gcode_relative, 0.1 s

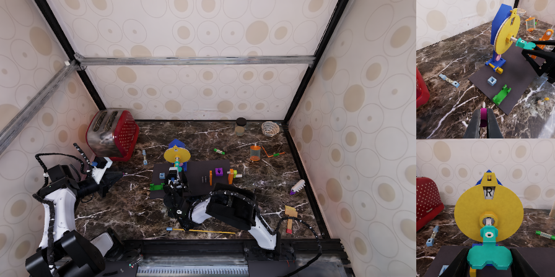R 287 78 154, 100 7 -2, 7 -100 0, 45. L 240 302 207, 65 -61 -45, -68 -73 0, 9. Camera -127 -56 885, 64 -1 -77, -1 -100 0

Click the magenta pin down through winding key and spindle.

T1 G91 G1 X0.0 Y0.0 Z0.0 A0.0 B0.0 C0.0 S33.2
T2 G91 G1 X-0.1 Y0.8 Z-1.6 A-0.2 B0.6 C0.3 S0.0
